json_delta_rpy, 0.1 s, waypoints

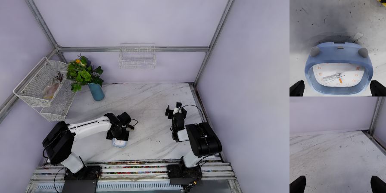R 388 -298 127, 97 -16 -19, -16 -99 0, 91. L 191 102 61, -1 1 -100, -11 -99 -1, 92. Camera -119 -59 882, 63 -2 -77, -2 -100 0

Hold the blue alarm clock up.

{"right": {"position": {"x": 0.0, "y": 0.0, "z": 0.1}}, "left": {"position": {"x": 0.9, "y": -0.6, "z": -10.0}, "rotation": {"roll": -0.1, "pitch": -0.3, "yaw": 0.3}}}
